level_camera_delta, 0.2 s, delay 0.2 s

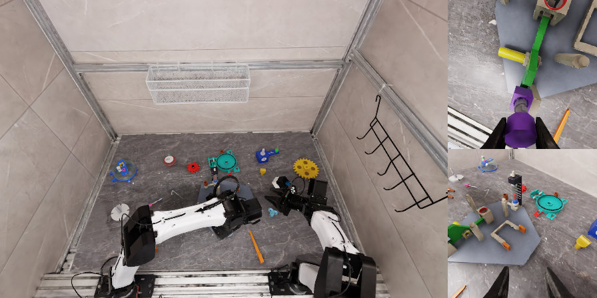R 179 760 393, -74 41 53, 58 -1 82, 39. L -5 794 273, -12 98 16, 82 1 57, 28. Camera 896, -1 77 64, 100 1 0

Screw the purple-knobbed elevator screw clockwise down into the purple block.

R500500500500500500501 L496499506482520487489
